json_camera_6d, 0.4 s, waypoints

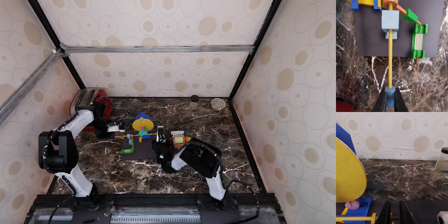R -44 120 894, -7 -67 74, 100 -5 6, 12. L -326 144 888, 25 60 76, 8 77 -63, 12. Camera 885, 0 -64 -77
{"right": {"position": [-0.044, 0.120, 0.894], "rotation": [0.004, -0.738, -0.674, 0.997, -0.045, 0.056], "gripper": 0.012}, "left": {"position": [-0.326, 0.144, 0.888], "rotation": [0.964, -0.222, -0.143, 0.083, 0.770, -0.633], "gripper": 0.012}}

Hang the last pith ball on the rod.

{"right": {"position": [-0.049, 0.121, 0.899], "rotation": [-0.004, -0.737, -0.676, 0.997, -0.052, 0.051], "gripper": 0.013}, "left": {"position": [-0.326, 0.144, 0.888], "rotation": [0.965, -0.222, -0.142, 0.084, 0.770, -0.633], "gripper": 0.000}}
